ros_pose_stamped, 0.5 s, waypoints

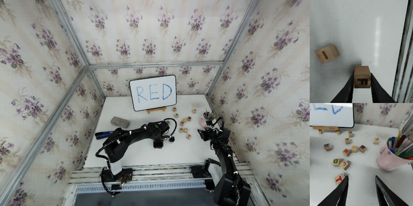R 263 -323 116, 83 24 -51, 27 -96 -1, 53. L 178 4 56, -7 -21 -98, -100 2 7, 29. Camera -141 53 910, 66 -2 -76, -4 -100 0
right_pose: {position: {x: 0.2635, y: -0.3229, z: 0.1163}, orientation: {x: -0.861, y: -0.115, z: -0.491, w: 0.071}}
right_gripper: {position: 0.0526}
left_pose: {position: {x: 0.1777, y: 0.0040, z: 0.0557}, orientation: {x: 0.697, y: -0.709, z: 0.050, w: 0.098}}
left_gripper: {position: 0.0289}

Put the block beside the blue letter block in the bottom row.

right_pose: {position: {x: 0.2638, y: -0.3232, z: 0.1156}, orientation: {x: -0.863, y: -0.114, z: -0.487, w: 0.069}}
right_gripper: {position: 0.0531}
left_pose: {position: {x: 0.1891, y: 0.0011, z: 0.0432}, orientation: {x: 0.701, y: -0.703, z: 0.082, w: 0.090}}
left_gripper: {position: 0.0000}
